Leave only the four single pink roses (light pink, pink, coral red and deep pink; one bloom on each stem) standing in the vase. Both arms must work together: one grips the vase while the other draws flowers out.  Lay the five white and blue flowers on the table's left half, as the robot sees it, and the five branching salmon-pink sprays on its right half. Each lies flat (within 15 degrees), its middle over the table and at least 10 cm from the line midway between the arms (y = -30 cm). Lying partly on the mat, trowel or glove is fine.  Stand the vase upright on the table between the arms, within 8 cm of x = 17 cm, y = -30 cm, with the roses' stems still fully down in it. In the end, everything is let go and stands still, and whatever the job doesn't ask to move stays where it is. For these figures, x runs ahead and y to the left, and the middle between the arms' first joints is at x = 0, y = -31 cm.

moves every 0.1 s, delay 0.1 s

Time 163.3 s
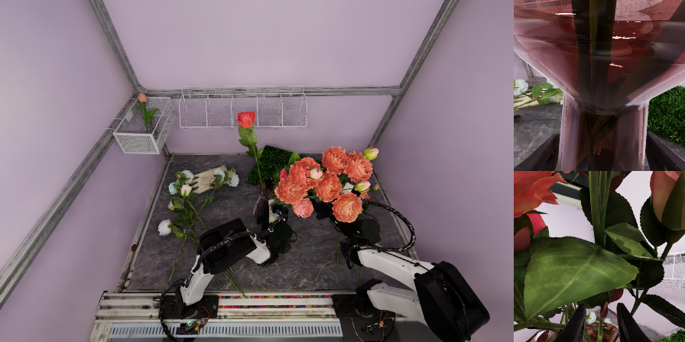C550 R541632352434447553556512582032 L509690368471501596596503529080

R487481515
R488488516
R492492511
R496493507
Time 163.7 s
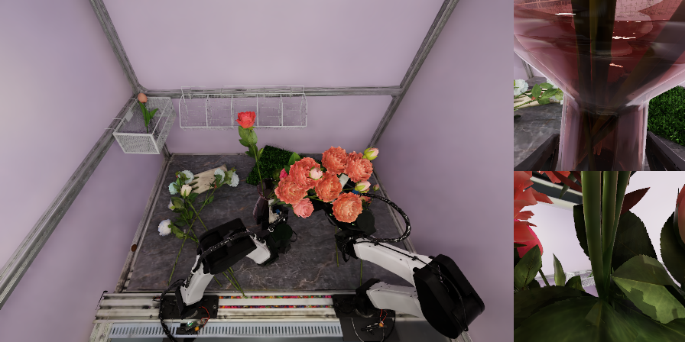C550 R538628356435447554556513582032 L509690368471501596596503529080

R498494503501502499482
R498493503501501499482
R498493502501501499477
R499492502502501499486
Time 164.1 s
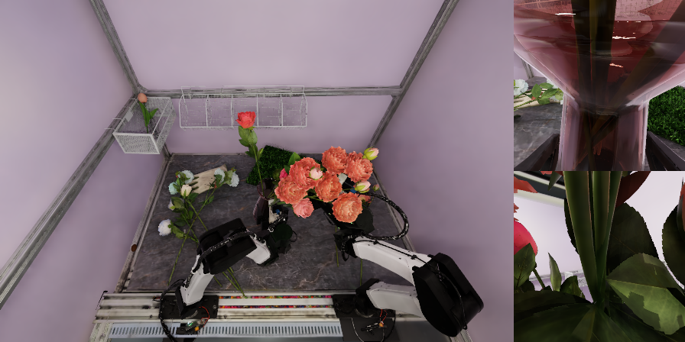C550 R537628356435447555557513581004 L509690368471501596596503529080

R499493501
R499494499
R500494498
R500495498
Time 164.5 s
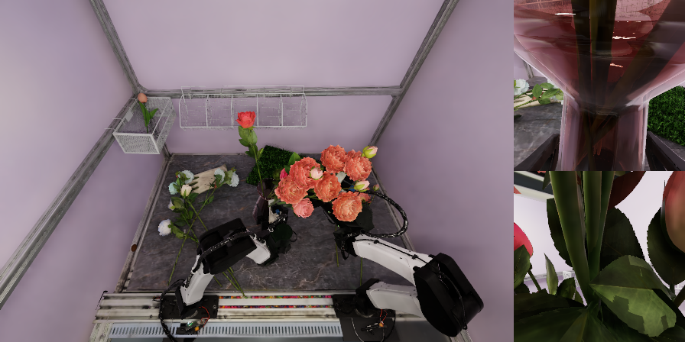C550 R537628357435448555558513581002 L509690368471501596596503529080

R506486495
R511477494502500502499
R519464492
R525455491501500504499
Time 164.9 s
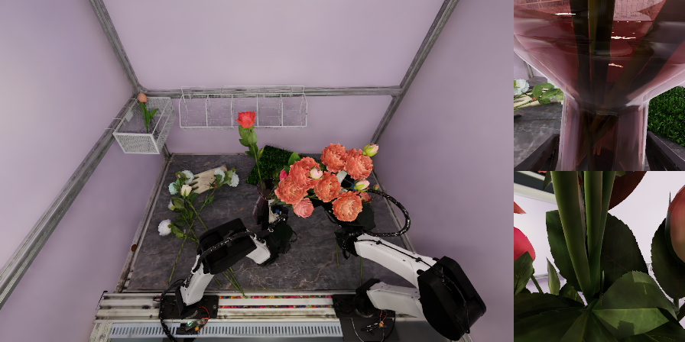C550 R539623356434448554558512581002 L509690368471501596596503529080

R533448492499499505499
R538446493497499505499
R544445494495499506499
R545447494494498506499
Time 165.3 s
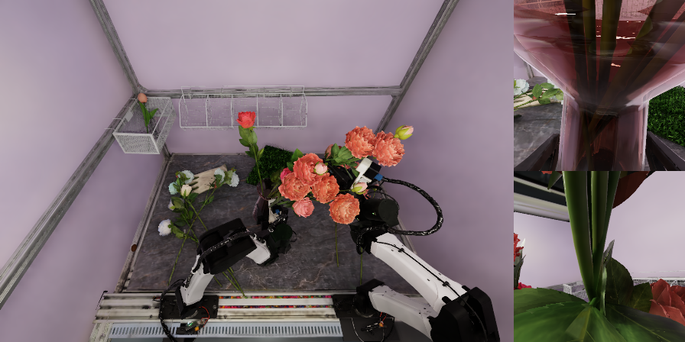C550 R549607354437444554558513580002 L509690368471501596596503529080

R547453498493497507499
R546460501490495507499
R547468506488493507499
R548471508487492508499
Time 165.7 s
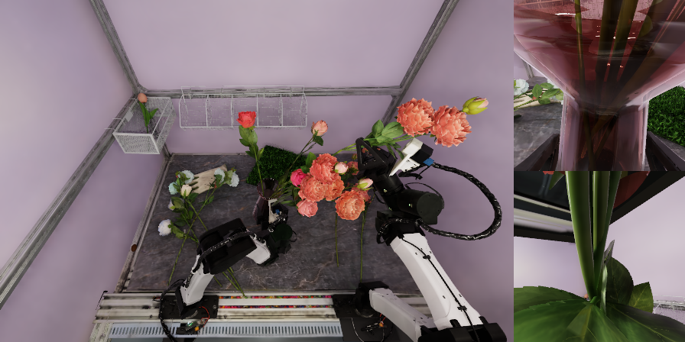C550 R569584352444439556561516578002 L509690368471501596596503529080

R546469508487491507499
R543465503489491506499
R525478501491491504499
R510495502492492504499
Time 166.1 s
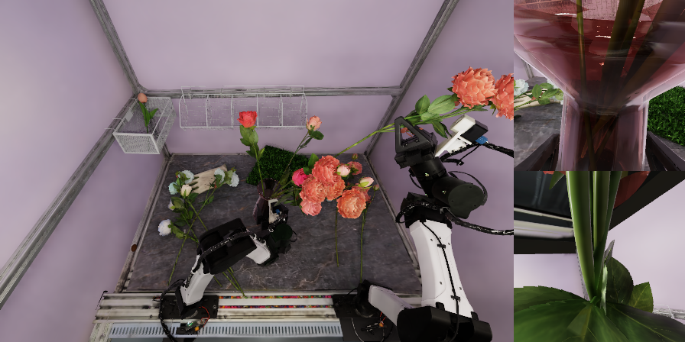C550 R586572354447439560560524577002 L509690368471501596596503529080

R497505499494492502499
R499506501495495502499
R500505502496497502499
R502505504496499502499
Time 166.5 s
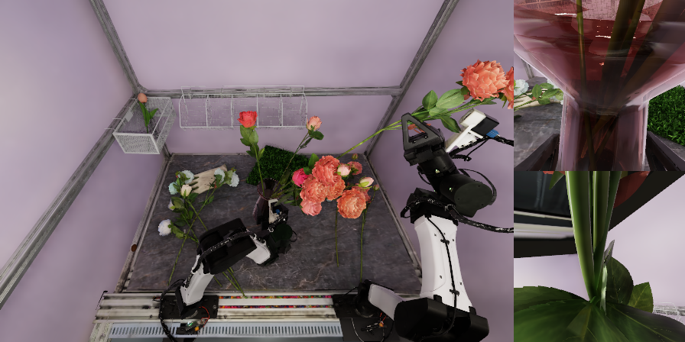C550 R585572353444441558555526580002 L509690368471501596596504529080

R502505504497499501499
R503505504
R502505504
R502504504
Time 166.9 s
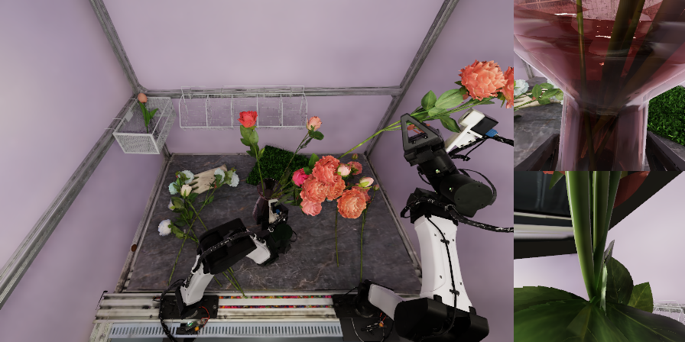C550 R584572353443441558553528580002 L509690368471501596596504529080

R502504504
R502503503
R502503503
R502502502
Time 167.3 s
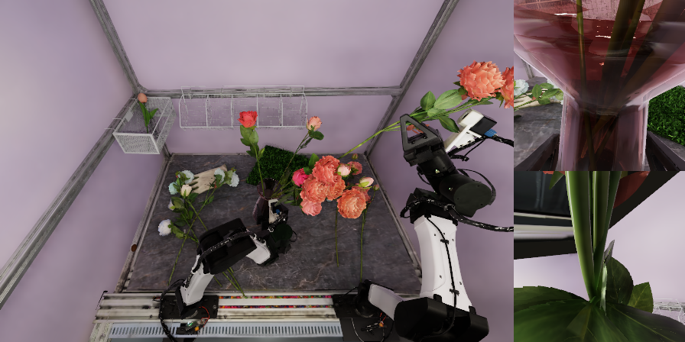C550 R585573354444442558553529580002 L509690368471501596596504529080

hold
hold
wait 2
R504505513497503499499
R508512526494505497499
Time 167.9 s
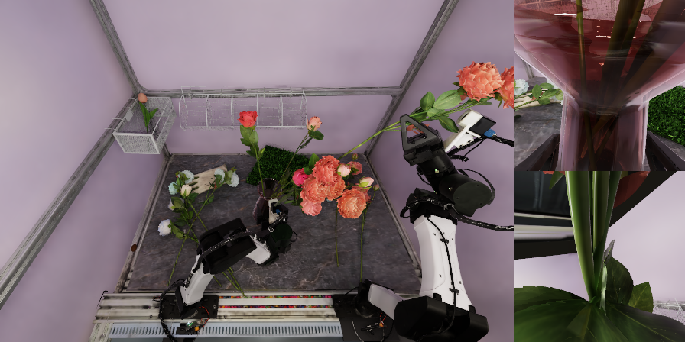C550 R585573354444442559553529579002 L509690368471501596596504529080

R511516535492506496499
R507523536489504495499
R501526530488503493499
R495528525487501492499
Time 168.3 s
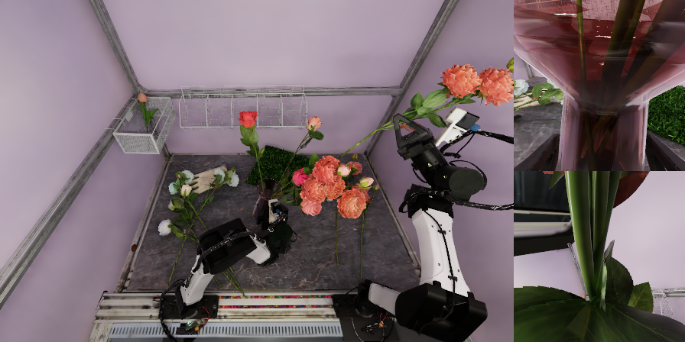C550 R588582366445451568557538573002 L509690368471501596596504529080

R494520517491501493499
R492524518490499493499
R491528519489498493499
R489533521488497492499
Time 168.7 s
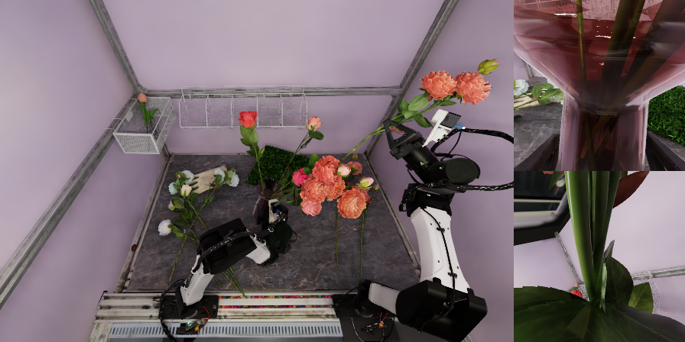C550 R588591372443463574560543567002 L509690368471501596596504529080

R491526516491497493499
R490528515490497493499
R490530515490496493499
R488534516488495493499
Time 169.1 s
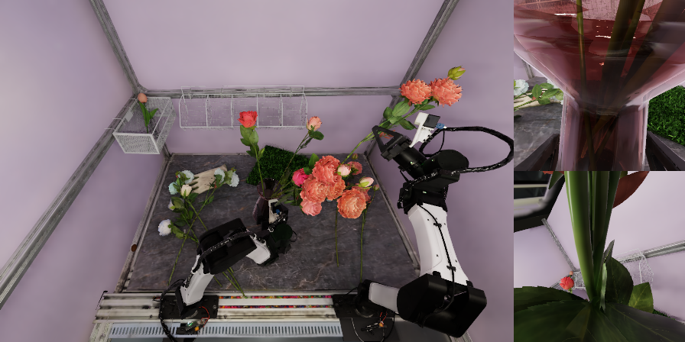C550 R586602378440476576560550563002 L509690368471501596596504529080

R490526513491496494499
R490527513491496495499
R489526512492495494499
R488530514491494494499
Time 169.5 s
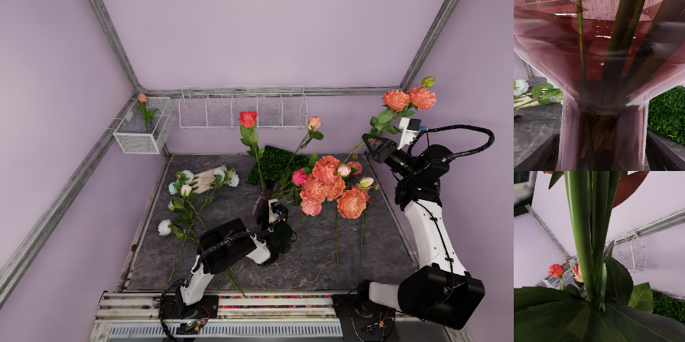C550 R585614384437489577559557557002 L509690368471501596596504529080

R489522511493495494499
R489523510492495495499
R489523510492495494499
R488528513491494494499
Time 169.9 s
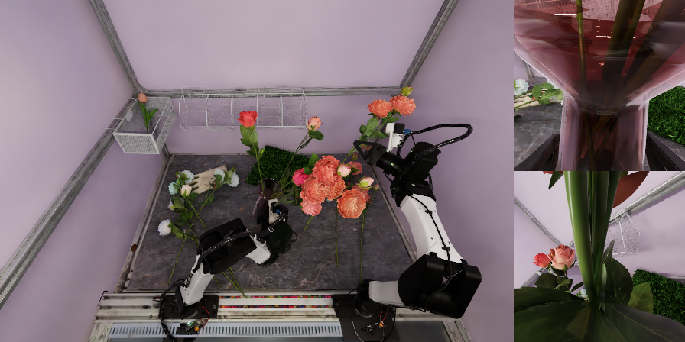C550 R583626388435501576559563550002 L509690368471501596596504529080

R490522510494495495499
R490525510493494495499
R490525510492494495499
R489529513491493495499
